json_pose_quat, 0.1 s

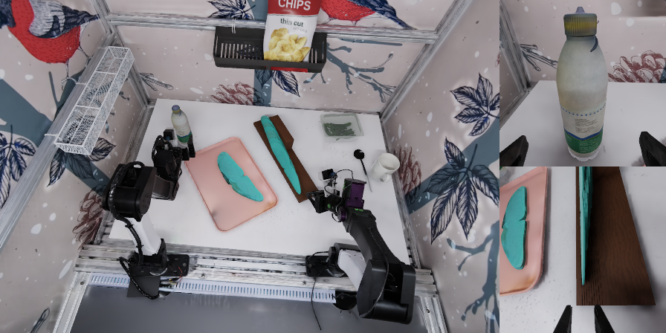R 243 -236 75, 59 51 -63, 36 -86 -36, 17. L 455 278 131, 99 1 -11, 1 -100 -1, 97. Camera -151 11 969, 50 -2 -87, 0 -100 2
{"right": {"position": [0.243, -0.236, 0.075], "rotation": [0.243, -0.896, -0.107, -0.356], "gripper": 0.017}, "left": {"position": [0.455, 0.278, 0.131], "rotation": [0.005, -0.745, 0.000, -0.667], "gripper": 0.097}}

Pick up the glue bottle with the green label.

{"right": {"position": [0.245, -0.236, 0.076], "rotation": [0.242, -0.896, -0.107, -0.358], "gripper": 0.016}, "left": {"rotation": [0.004, -0.746, 0.000, -0.666]}}
